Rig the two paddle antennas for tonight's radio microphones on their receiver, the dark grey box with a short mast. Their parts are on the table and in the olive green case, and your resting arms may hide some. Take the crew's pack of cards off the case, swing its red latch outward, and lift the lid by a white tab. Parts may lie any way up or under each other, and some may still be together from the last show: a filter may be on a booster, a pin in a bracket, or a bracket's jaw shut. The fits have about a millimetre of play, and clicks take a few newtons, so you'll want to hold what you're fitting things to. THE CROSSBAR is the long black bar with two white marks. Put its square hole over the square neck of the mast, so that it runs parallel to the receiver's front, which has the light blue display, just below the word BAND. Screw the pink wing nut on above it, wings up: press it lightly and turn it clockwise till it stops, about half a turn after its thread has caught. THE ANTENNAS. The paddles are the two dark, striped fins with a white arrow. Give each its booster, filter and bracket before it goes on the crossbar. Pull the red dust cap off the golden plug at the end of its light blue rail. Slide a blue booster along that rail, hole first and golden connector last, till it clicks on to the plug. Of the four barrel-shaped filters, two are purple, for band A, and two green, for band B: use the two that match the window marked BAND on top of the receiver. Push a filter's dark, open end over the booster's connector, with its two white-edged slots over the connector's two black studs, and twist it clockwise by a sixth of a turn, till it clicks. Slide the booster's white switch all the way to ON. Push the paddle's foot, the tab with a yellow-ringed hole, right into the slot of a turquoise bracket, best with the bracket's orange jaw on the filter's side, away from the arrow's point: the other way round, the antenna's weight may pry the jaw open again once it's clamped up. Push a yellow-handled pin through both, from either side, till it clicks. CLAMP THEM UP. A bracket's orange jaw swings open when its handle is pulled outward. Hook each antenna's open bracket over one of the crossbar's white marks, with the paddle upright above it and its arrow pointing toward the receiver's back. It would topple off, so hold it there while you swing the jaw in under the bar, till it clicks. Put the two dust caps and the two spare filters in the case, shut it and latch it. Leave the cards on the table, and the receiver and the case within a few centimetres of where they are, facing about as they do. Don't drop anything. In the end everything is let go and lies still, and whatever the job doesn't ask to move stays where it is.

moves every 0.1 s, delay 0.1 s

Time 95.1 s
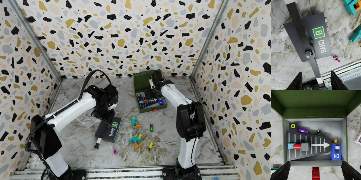C551 R533691396491590543598500521092 L460682343501600499586499449047

L500492485502532502500
L499495485502532503500
L498498485501532504500
L498501485501532504500
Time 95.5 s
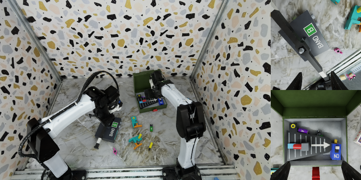C551 R533691396491590543598500521092 L462679339501600501568500426047

L498504485501532504500
L498505485501532504500
L500506486501532504500
L501506487501532503500
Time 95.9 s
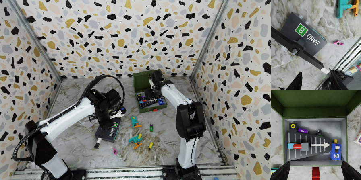C551 R533691396491590543598500521092 L462679334500600501543501410047

L502508488501532503500
L502509488501532502500
L504509489501533501500
L505510490501533501500
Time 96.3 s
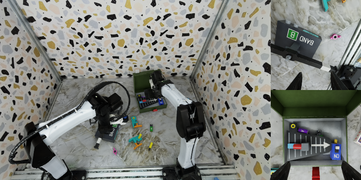C551 R533691396491590543598500521092 L463680330498600501516501401047

L506511490501533501500
L506513490501532501500
L506514489501532500500
L506514490501532500500
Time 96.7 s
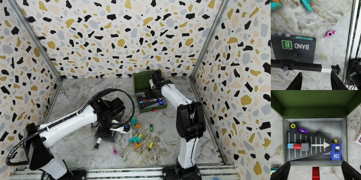C551 R533691396491590543598500521092 L465683326497600500486500401047

L506514490501532500500
L507515489501532500500
L507516489501532500500
L507517488500532499500
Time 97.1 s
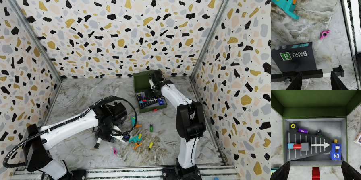C551 R533691396491590543598500521092 L467686322497600501458499409047

L507517489500532499500
L506518488500532499500
L506520487500533499500
L506521487500533499500
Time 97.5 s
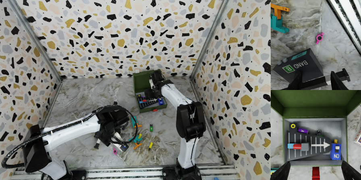C551 R533691396491590543598500521092 L468691318496600501434498425047

L506523487499532499500
L506524487499531498500
L505520490499524498500
L504519493499518498500
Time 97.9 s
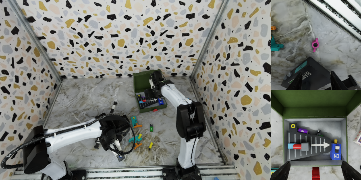C551 R533691396491590543598500521092 L469697314496600500415497447047

L504517495499513498500
L502518495499510498500
L501518494499508499500
L501517494499507499500
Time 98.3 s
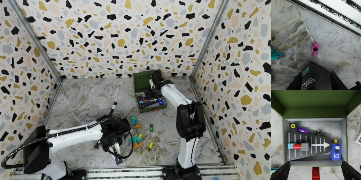C551 R533691396491590543598500521092 L470701313497600501410498456047

L502516495499507499500
L501516495498507499500
L500516495498506500500
L500515494498505500500
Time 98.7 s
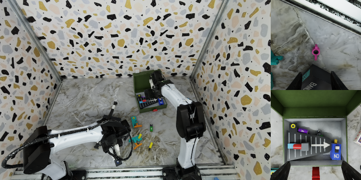C551 R533691396491590543598500521092 L470703313498600502408499460047

L499512494498504500500
L499511494498504501500
L498510495498503501500
L498509495497503501500
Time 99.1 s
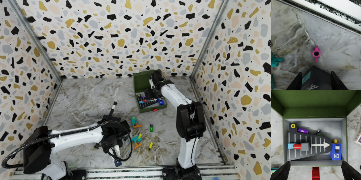C551 R533691396491590543598500521092 L471704313499600502408500461047

L498509495497503501500
L498508495498503501500
L499506497
L500504498
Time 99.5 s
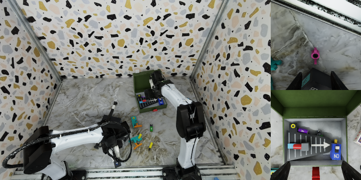C551 R533691396491590543598500521092 L470706312498600501407499464047

hold
hold
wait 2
L503510504
L507519508
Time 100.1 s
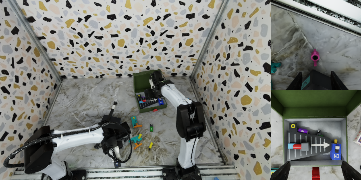C551 R533691396491590543598500521092 L471707312498600500407498464047

L507518508
L504518506
L502516504
L500514503
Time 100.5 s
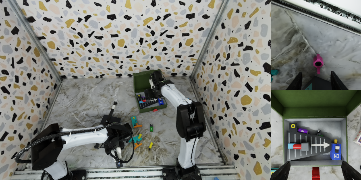C551 R533691396491590543598500521092 L472713313497600500406497465047

L501514503
L502511504
L502510504
L500509503
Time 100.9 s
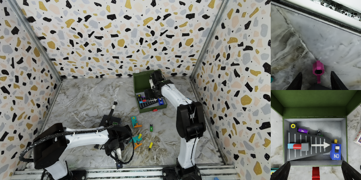C551 R533691396491590543598500521092 L472717312497600500406497465047

L498509502
L497509502
L496509501
L498506502
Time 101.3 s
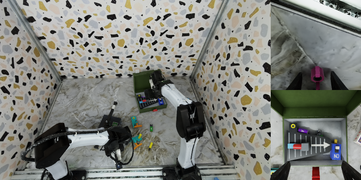C551 R533691396491590543598500521092 L471720312498600500406498466047

L499503503
L500501503
L499501503
L499501503
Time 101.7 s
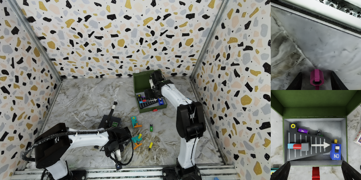C551 R533691396491590543598500521092 L471721312498600500406498466047

L498501502501499500491
L498501502501499500491
L498500502501499500482
L499499502501499500482
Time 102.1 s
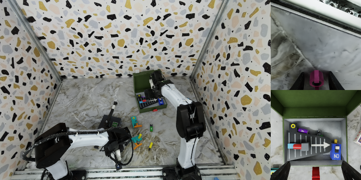C551 R533691396491590543598500521092 L471722312498600500406499465036

L499499502501499500482
L499499501501500500484
L500499501501500500486
L500499501501500500486
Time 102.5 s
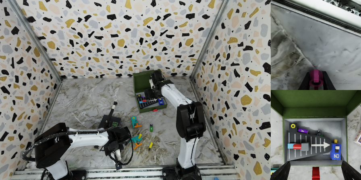C551 R533691396491590543598500521092 L471722312498600500406499465020

L500499501501500500491
L500499501501500500491
L500499501501500500491
hold
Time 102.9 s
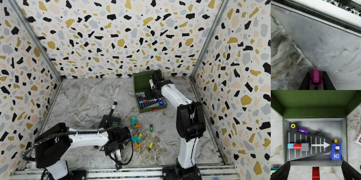C551 R533691396491590543598500521092 L471722312498600500406499465020

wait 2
L500488500
L500476500
L501463500500497500490
L503453501499494500490
L503456503499486500490
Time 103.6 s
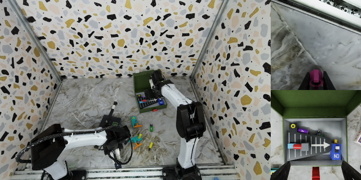C551 R533691396491590543598500521092 L471716313499600502407500465020

L499464503498479501490
L495474502497474502490
L496478503497472501490
L498479504498471500490
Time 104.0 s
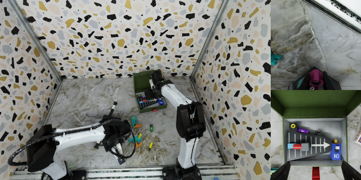C551 R533691396491590543598500521092 L472706315499600502414500449020

L500480505499470499490
L501480506499470499490
L501481506499469499490
L502481507499469499490
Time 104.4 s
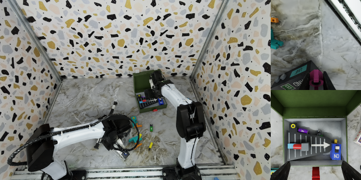C551 R533691396491590543598500521092 L471702317498600502431500427020

L501483506499469499490
L501485506499469499490
L501486506499469499490
L501486507499469499490
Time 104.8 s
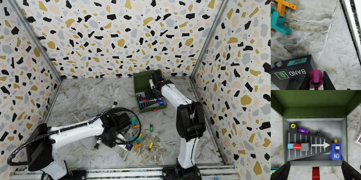C551 R533691396491590543598500521092 L471698319498600502455501411020

L502487507499469499490
L502488507499469500490
L502489507499470500490
L501490508499470500490
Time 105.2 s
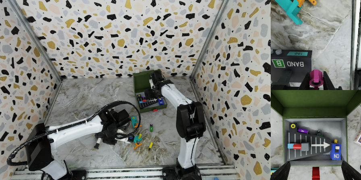C551 R533691396491590543598500521092 L471695321499600503482502402020

L500491508499469500490
R503489495504500502500 L500491508498469500490
R506476490507501504500 L501490508499469500490
R508464484511501505500 L501491508499471500490
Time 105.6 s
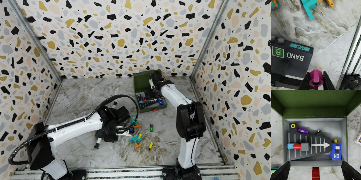C551 R533691395491590543598500521092 L471692323499600503510503401020

R508449482515501507500 L501492507499472500490
R508452487515501507500 L501494506498477500490
R509456486515501508500 L501494506498477500490
R508464485514501508500 L501494506498478499490
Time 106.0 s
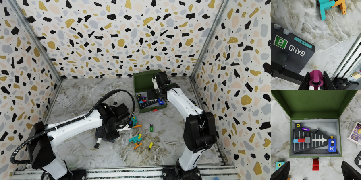C551 R535679389487583554598502520092 L470690325498600502534503406020

R507470483512501507500 L502494505499480499490
R500470486514501511495 L502494506499479499490
R494473490515501514495 L502493506499479499490
R492479492513500515494 L502493506499480499490
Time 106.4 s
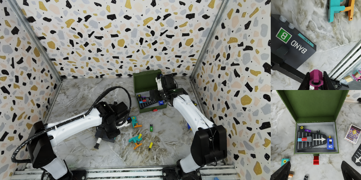C551 R537671383482576562598506520090 L470689326498600502551503414020

R493483498511500512494 L502495505498485500490
R491485502509500511494 L502497503498487500490
R490487502508500511494 L502497503498489500490
R489489501507500511494 L502497503498489500490
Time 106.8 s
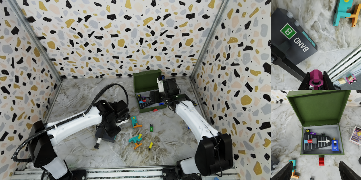C551 R535669381475569567597514521082 L469688328498600502563503422020

R488489500507500511494 L503496504498489499490
R488488500508500511494 L503496504499489499490
R488487500508499511494 L503496504499490499490
R488487500507499510494 L503496503498492499490
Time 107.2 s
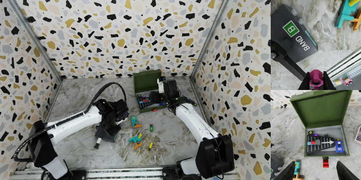C551 R533669381471566570596521520073 L469687328498600502569503428020

R490486501506499508494 L503496503498494499490
R493487501506499506494 L503497502498496500490
R495489500505499504494 L504498501498497500490
R496490500505499503494 L504499501
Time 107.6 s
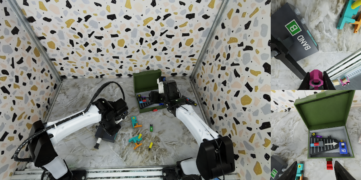C551 R531669381468563571595525520065 L469687329498600502573503431020

R496490500504499503494 L504498501
R496491500504499503494 L503499500
R497494500502499502494
R498498500501499501494
